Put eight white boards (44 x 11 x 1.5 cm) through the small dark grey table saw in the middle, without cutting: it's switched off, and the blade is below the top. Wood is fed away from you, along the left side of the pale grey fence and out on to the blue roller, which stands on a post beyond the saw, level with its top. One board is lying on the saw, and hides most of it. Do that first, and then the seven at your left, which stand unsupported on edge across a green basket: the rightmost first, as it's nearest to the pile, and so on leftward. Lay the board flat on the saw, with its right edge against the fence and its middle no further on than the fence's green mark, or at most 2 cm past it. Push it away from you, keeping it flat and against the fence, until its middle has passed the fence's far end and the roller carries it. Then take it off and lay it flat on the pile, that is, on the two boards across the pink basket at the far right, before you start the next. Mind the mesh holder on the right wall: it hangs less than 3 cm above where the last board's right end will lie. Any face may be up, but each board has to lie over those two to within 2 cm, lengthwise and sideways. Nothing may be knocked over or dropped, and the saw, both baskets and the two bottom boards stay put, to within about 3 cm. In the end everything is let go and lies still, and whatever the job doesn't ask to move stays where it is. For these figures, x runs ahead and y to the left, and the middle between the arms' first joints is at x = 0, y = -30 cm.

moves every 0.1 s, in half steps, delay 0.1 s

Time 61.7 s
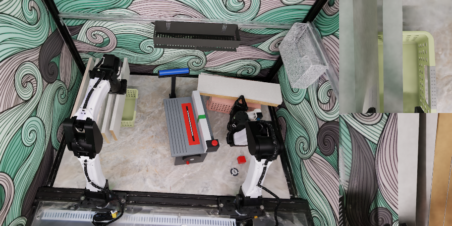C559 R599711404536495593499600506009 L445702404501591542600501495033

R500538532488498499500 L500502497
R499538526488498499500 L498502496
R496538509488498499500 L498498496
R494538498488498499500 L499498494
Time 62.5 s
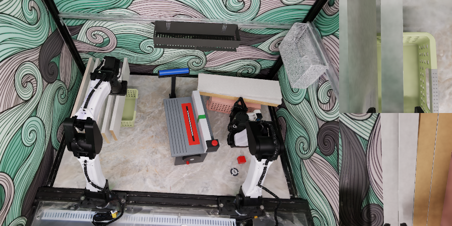C559 R599714402531500595499600501009 L445705404501590543600501495033

R474474482498476499522 L499492492
R474486484497478498511 L497492493
R478494487494480498500 L498496496
R480504491491484499500
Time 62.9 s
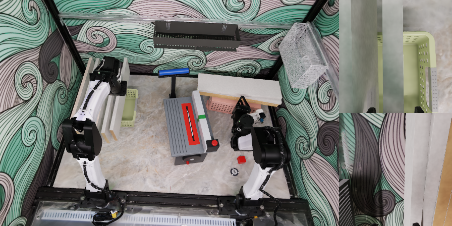C559 R596707398522496598499600504030 L445703404501590544600501495033

R484508491491486499500 L500504500
R484508491491488499500 L500504500
R487510491491488499500
R487508491491488499500
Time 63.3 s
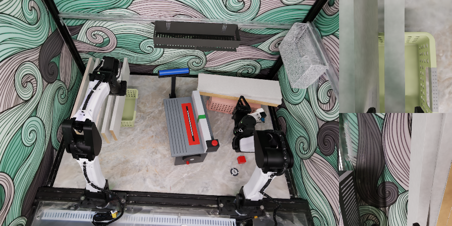C559 R594704396516496599499600504030 L445703403501590545600501496033

R489510495491492499500
R491514499491494499500
R494520501491496499500
R494524501491496499500
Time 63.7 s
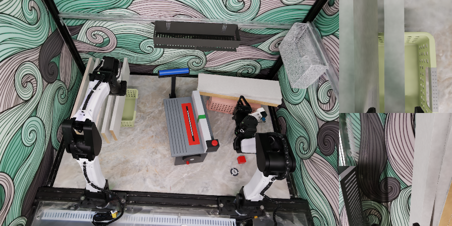C559 R593702395513496599499600504030 L445703403502590545600500496033

R496522502491498499500
R497522500491498499500
R497520500493498500500
R497514500
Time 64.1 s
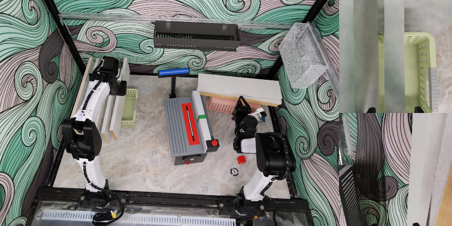C559 R593704395512498599499600503030 L445703403502590545600500496033

R499510502
R502506501
R502506501
R502504501
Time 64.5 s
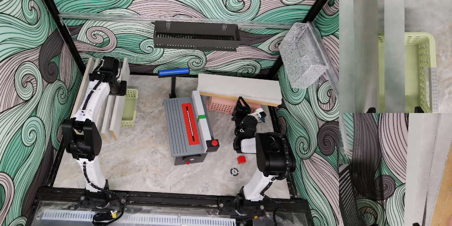C559 R592705395511499599499600501030 L445703403502590545600500496033

hold
hold
hold
hold
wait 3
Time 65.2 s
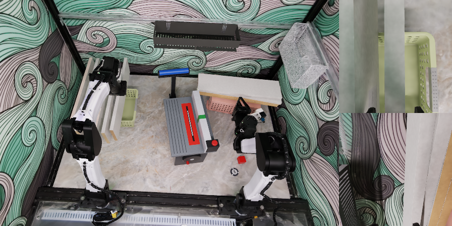C559 R593705395511500599499600500030 L445703403502590545600500496033

hold
hold
R484504509500514500480
R470510518502526501480
R449514528502532501489
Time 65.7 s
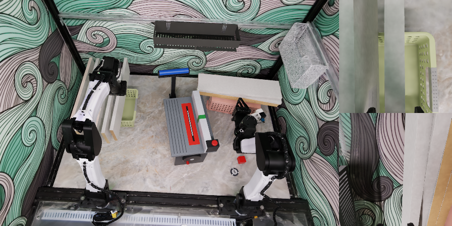C559 R592707395513501599499600499015 L445703403502590545600501496033

R444508532504532501500
R451502529506536502500
R454502527506538502500
R449502528506534502500
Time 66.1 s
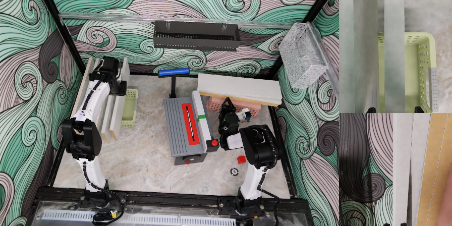C559 R579711401522502597500600498009 L445703403502590545600501496033

R445506527505530503500
R469504517503524502500
R491510523500516500500
R507518529499510502500
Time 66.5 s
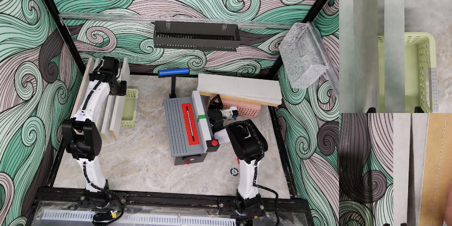C559 R568712405531499595500600501009 L445703404502590544600501496033

R513514538497506500500
R513512538
R508502527
R502500521
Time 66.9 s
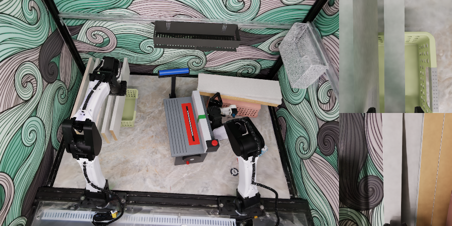C559 R570714410534499594500600501009 L445704404502590544600501496033

R499502516
R500504517
R501502516500500500500
R501504516
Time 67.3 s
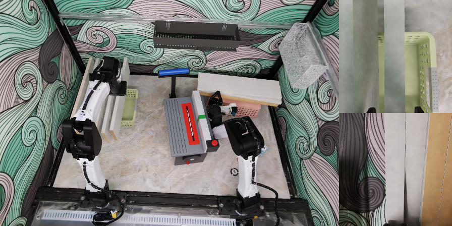C559 R570714412534499594500600501009 L445704404502590544600501496033

R499500504
R495498494
R485486470500488500500
R476478451500478500500
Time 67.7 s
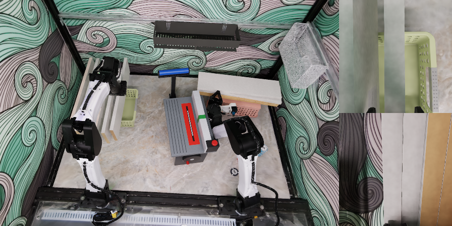C559 R570715412534500594500600500009 L445704404502590544600501496033

R474464450502476501500
R461414451509468504521
R452388447513460506521
R458410459509468504511
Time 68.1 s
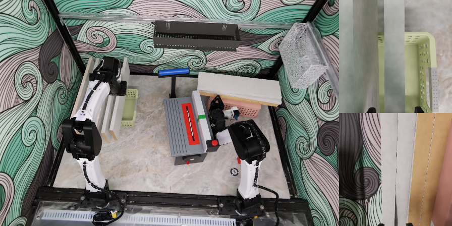C559 R569713404524503597501600497024 L445704404502590544600501496033

R467446477506478502500
R475488494500486500500
R482508495496492499500
R486506495496494499500
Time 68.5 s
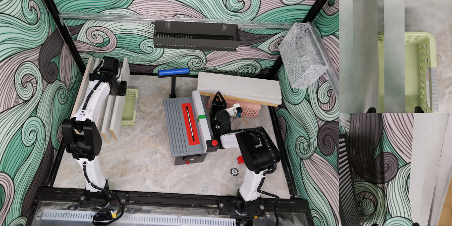C559 R566703401514498599500600502029 L445704403502590544600501496033

R489506495
R491502496
R495496497
R498492499
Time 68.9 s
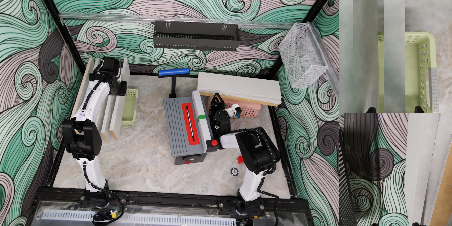C559 R564705400512500599500600500029 L445704403502590544600501496033

R500490500
R501488498
R501488498
R501490498
hold
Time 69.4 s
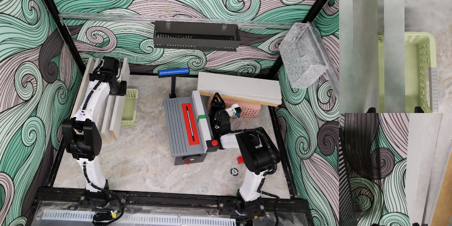C559 R564704400511500599500600500029 L445704403502590544600501496033

hold
hold
L500500500500500500467
L500500500500500500467
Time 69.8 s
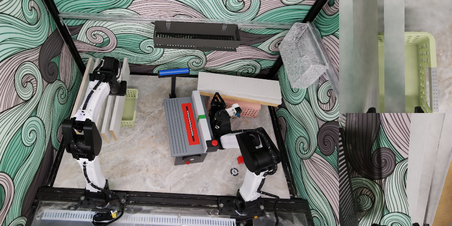C559 R564704400511500599500600500029 L445704403501590544600501496024

L500500500500500500487
L501500498500500500486
L502500501500500500486
L503474500
L503448500
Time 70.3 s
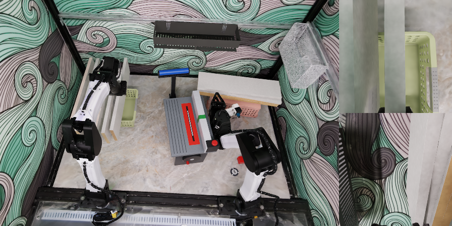C559 R564704400511500599500600500029 L445704404501590544600501495015

L508418499
L513392495506500499490
L511402498513500499490
L507426500516498499490
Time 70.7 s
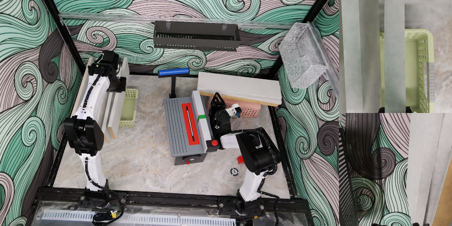C559 R564704400511500599500600500029 L445697403501592539600501495015

L507456500513498499490
L507460500513500499490
L507458507516500499490
L508456513518498498490
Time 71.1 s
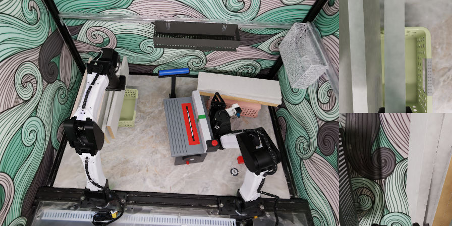C559 R564704400511500599500600500029 L445695402501593538600501495015

L508456513518498498490
L505456513517498497490
L500458510516498499490
L497462508513498499490
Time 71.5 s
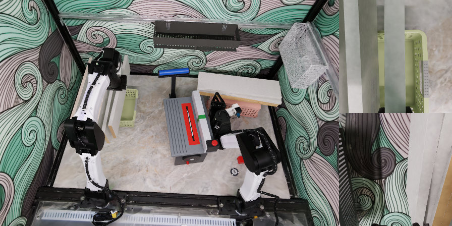C559 R564704400511500599500600500029 L446694403502592540600500495015

L497470505510500500490
L496484502
L496498502
L497508500
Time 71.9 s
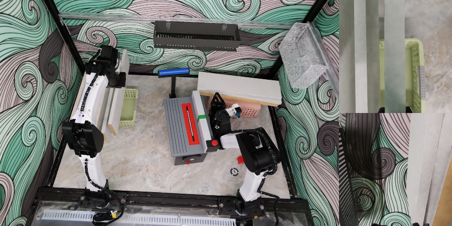C559 R564704400511500599500600500029 L447689403502589545600500495015

L497510500
L497510500
L500510500
L500510500
L500510500
L500510500
L500510500
L500510500
L512500486498500486490
L525490471498500474490
L536474452499500460490
L543450435501498450490
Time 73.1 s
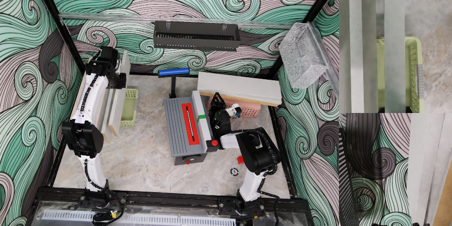C559 R564704400511500599500600500029 L448690402505590543600496495015

L549428427507496441490
L554420423507496437490
L561428423506496436490
L566436426504498435490
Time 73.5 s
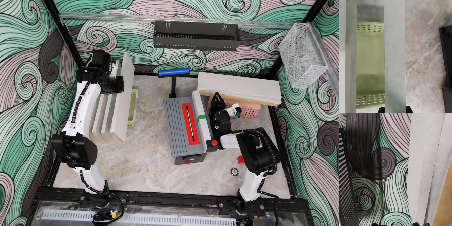C559 R564704400511500599500600500029 L452682390523586546597475498015

L558452445500500444490
L559452446500500444490
L561448445501500442490
L558452445501502447490
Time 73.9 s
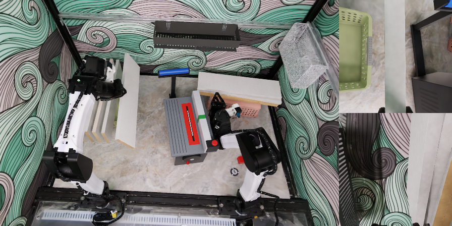C559 R564704400511500599500600500029 L458676381539579548589455500015

L564444440503502443490
L572436443507502441490
L569444450506504446490
L575440448506504443490
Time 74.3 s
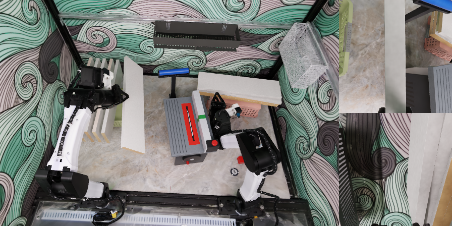C559 R564704400511500599500600500029 L462671371550570551580440504015

L583438448507506441490
L575446455506506446490
L581442454507506444490
L586438457512504440490
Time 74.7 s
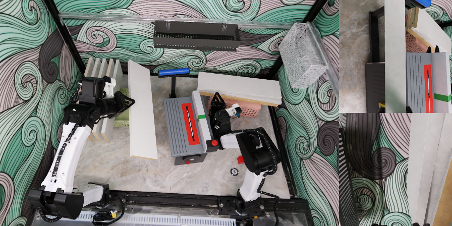C559 R564704400511500599500600500029 L470667363561558554567426505015

L576444468512504448490
L581442468513502446490
L580438476516498445490
L570442483516498453490
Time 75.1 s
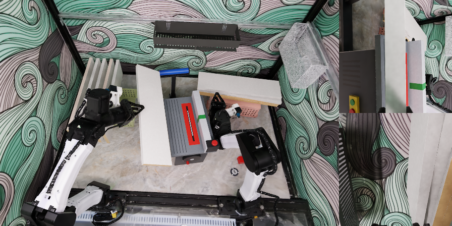C559 R564704400511500599500600500029 L481666355571545555551414504015

L575444484516498453490
L578442489518496449490
L563446497519494455490
L569452495518496457490
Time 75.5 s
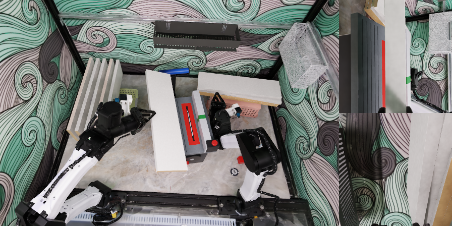C559 R564704400511500599500600500029 L492667349576534555539408503015

L572450499519496459490
L557446506519494462490
L564458510517498468490
L566474517515498471490
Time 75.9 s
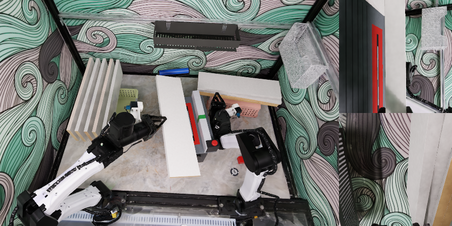C559 R564704400511500599500600500029 L502670346579527555531405502015

L554474521514498476490
L549482517513500478490
L548478512513502478490
L546492510511502481490
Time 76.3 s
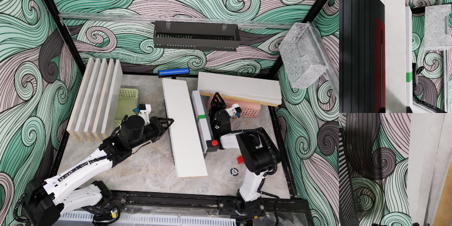C559 R564704400511500599500600500029 L509676348579528555531405503015

L543510508506502487490
L528520505500500503519
L519534501493500520519
L517546500489500536519
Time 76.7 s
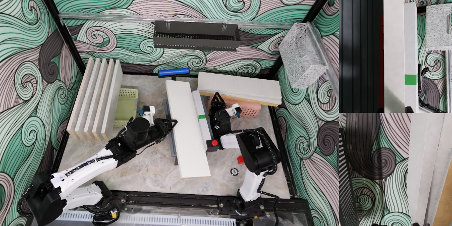C559 R564704400511500599500600500029 L512680348578528556531405503025

L513552499487502550500
L503546495488504555500
L493548493488506560500
L482550487485506563500
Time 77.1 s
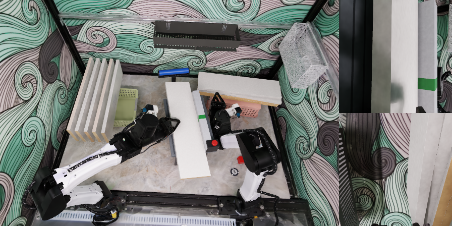C559 R564704400511500599500600500029 L513683349570544556549413507036

L471556485483506566500
L460560480482504571500
L453562477481504572500
L457536467486514569514
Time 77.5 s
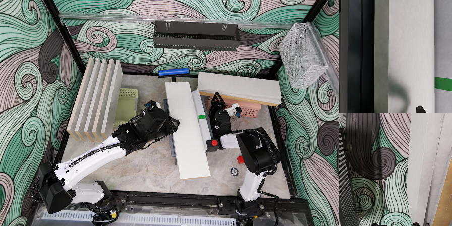C559 R564704400511500599500600500029 L511684348558563552569428509036

L465510459490522564514
L473498447494530557508
L475518438495534560500
L476542432493538563500
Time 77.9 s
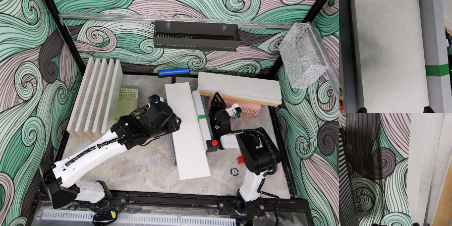C559 R564704400511500599500600500029 L511674344552569551580441499049

L479546432495540563500
L485546431498542562500
L487546428501542562500
L491548425502542560500
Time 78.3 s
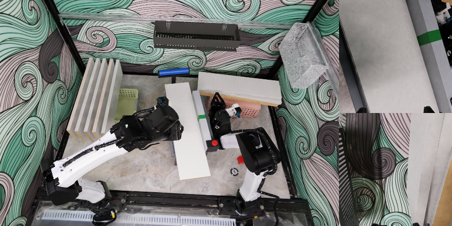C559 R564704400511500599500600500029 L513670334549575545587455479049

L491552425504542561500
L490556427505540559500
L492556428506540561500
L492560428506540561500
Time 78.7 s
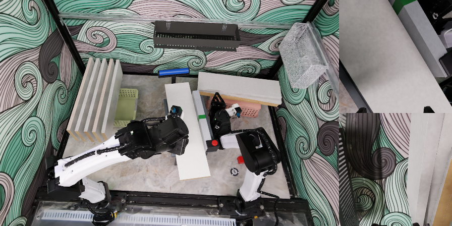C559 R564704400511500599500600500029 L517669322547579539585471456049

L493560429509540560500
L495556431512540557500
L497550434512540552500
L490546459508528545500
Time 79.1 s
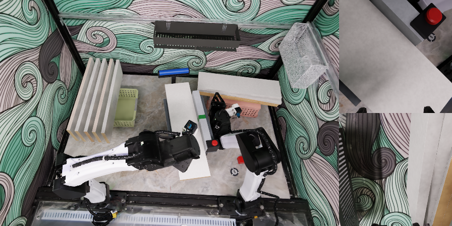C559 R564704400511500599500600500029 L521670310544583535576486437049

L488546465509524543500
L488548468510522541500
L492548465510522541500
L489550470507518539500
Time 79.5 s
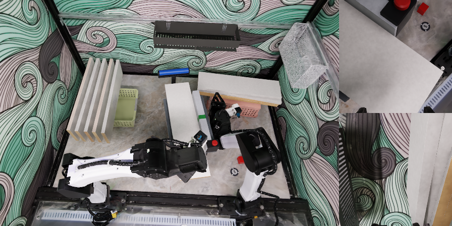C559 R564704400511500599500600500029 L524669303543584533567495426049

L485548480506514536500
L484546484508512535500
L484544484506512533500
L487546484506512533500
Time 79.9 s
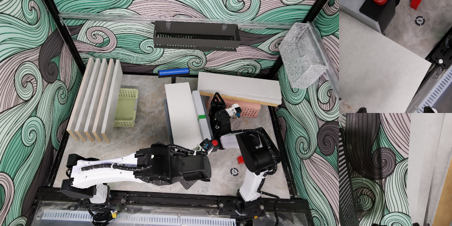C559 R564704400511500599500600500029 L526669299543584533561499421049

L486548485506510533500
L486548485506510533500
L485548487506510533500
L481548492506506533500
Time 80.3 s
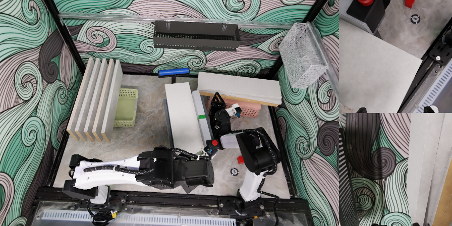C559 R564704400511500599500600500029 L527669296543584532557502418049

L479548495504504532500
L478548500503502531500
L477548501504500529500
L477548501504500529500
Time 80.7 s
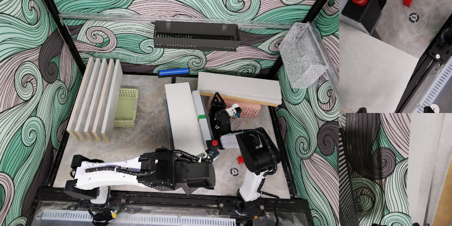C559 R564704400511500599500600500029 L527669295543585532555503417049

L477548501504500529500
L480544501502500528500
L480532501501500520500
L483516500501500513500
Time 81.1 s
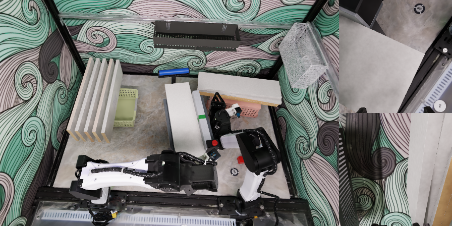C559 R564704400511500599500600500029 L527674295535588533555509417049

L487504501
L490502500
L496500499
hold
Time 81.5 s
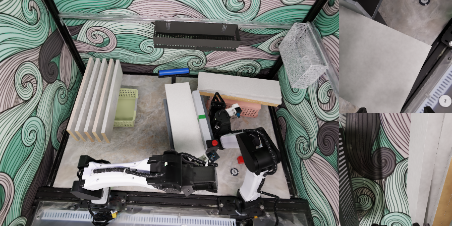C559 R564704400511500599500600500029 L525675295531589533554512417049

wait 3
L505512496506516502500
L510524492511532505500
L512536489516544509500
L516534487517548507500
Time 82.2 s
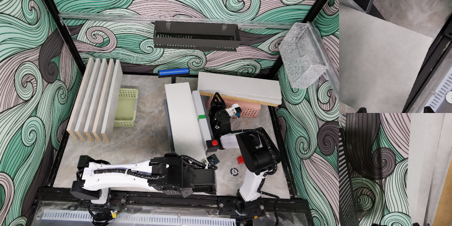C559 R564704400511500599500600500029 L524680295529590533546517413049

R490498500500484500523 L515530496515546506500
R480496501500466500523 L513526506514542505500
R477490498500452500512 L510512524510526500500
R481480496501446498500 L507502532505514496500
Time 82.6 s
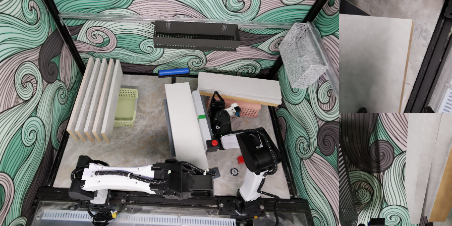C559 R562705400503501600500600499052 L523687293529590533525526407049

R479466495503440500500 L504496539501506496500
R472458491504436501500 L503494541
R470454487503434500500 L501490540497504498500
R468454487503432500500 L501488544497504498500
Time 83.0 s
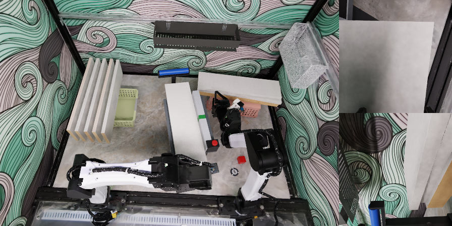C559 R562705401478502598499600497052 L523687299531589534521528406049

R465448488504432501500 L499486560
R464442489507434500500 L500484570
R463442486507434500500 L499484575
R463448486506436499500 L502484574502502494500
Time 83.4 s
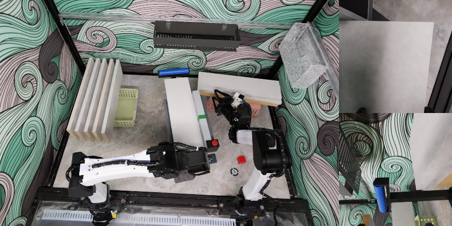C559 R560701400451502587499600497052 L522687307529590532521527406050

R463456486503436500500 L505484574503504492500
R463468486501438498500 L506484575503504492500
R461478485497440498500 L508484576503504492500
R461482485497440498500 L511484576503504492500
